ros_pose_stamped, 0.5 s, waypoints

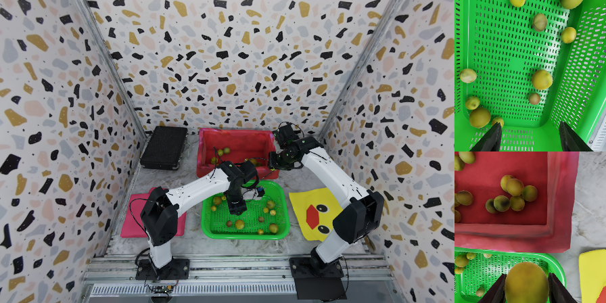R 362 -155 217, 35 14 -93, -1 -99 -15, 40. L 201 9 144, -7 -16 -98, -98 -19 10, 60. Camera -121 69 891, 64 -2 -77, -1 -100 2
right_pose: {position: {x: 0.3615, y: -0.1554, z: 0.2167}, orientation: {x: -0.981, y: 0.018, z: -0.179, w: 0.074}}
right_gripper: {position: 0.0403}
left_pose: {position: {x: 0.2015, y: 0.0095, z: 0.1442}, orientation: {x: 0.770, y: -0.632, z: 0.026, w: 0.085}}
left_gripper: {position: 0.0600}

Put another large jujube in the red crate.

right_pose: {position: {x: 0.3737, y: -0.1502, z: 0.2307}, orientation: {x: -0.975, y: 0.012, z: -0.204, w: 0.089}}
right_gripper: {position: 0.0358}
left_pose: {position: {x: 0.1829, y: 0.0041, z: 0.1118}, orientation: {x: 0.757, y: -0.646, z: -0.018, w: 0.091}}
left_gripper: {position: 0.0607}
